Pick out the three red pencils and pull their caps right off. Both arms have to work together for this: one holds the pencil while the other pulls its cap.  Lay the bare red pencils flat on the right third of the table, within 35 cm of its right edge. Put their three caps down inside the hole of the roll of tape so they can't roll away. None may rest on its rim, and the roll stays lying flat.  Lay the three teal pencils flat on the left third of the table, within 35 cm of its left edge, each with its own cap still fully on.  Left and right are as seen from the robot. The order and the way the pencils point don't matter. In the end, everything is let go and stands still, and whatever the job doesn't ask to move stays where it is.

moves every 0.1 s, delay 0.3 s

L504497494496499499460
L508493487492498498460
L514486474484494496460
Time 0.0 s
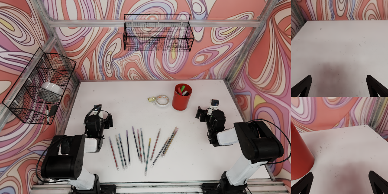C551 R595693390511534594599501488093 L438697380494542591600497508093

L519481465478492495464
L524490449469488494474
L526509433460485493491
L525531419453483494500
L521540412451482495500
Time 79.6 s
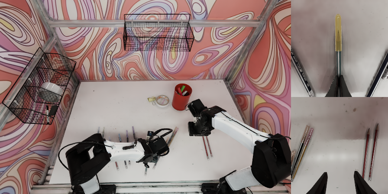C551 R568697350498599513600502501044 L506716328506594533599497490006

L498501498
L499500498
hold
L499497498
L499495499
L498481499
L497468499
L482452503
L471440511502499498496
L443450518502497498496
L422466521501497500496
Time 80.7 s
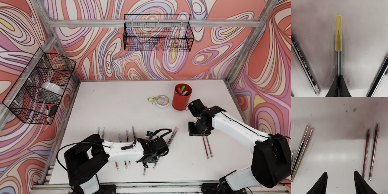C551 R568697350498599513600502501044 L504714327504595531599500490005

L407485519499498502496
L404494517498500503496
L410495518499503501496
L414494520501505500496
L417494521502508500496
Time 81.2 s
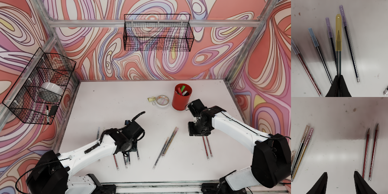C551 R568697350498599513600502501044 L475700335502594533600497503005

L420495523503510500496
L435505524504512499496
L448514527505513499496
L471520528508513500496
L485523527511511501496
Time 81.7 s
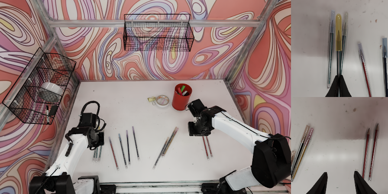C551 R568697350498599513600502501044 L435702339497596526599499517005

L495518522511509502496
L497512519510506501496
L496503520510504501496
L497503515507502501496
L498501511505502501496
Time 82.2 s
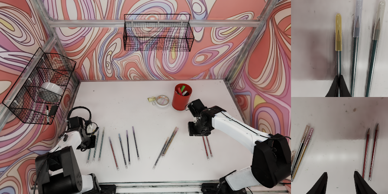C551 R568697350498599513600502501044 L425715342501597525600497508005

L498499508503501500496
L499498505502501500520
L499498504502501500520
L499489504502501500515
L499481504
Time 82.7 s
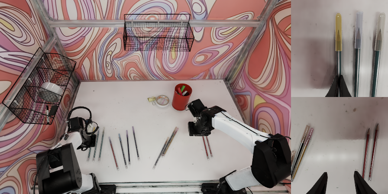C551 R568697350498599513600502501044 L425716345500595531600497507007

L505466504503499500500
L510451506505496501500
L529451505508488502500
L547461500509480502500
L555478493508474501500
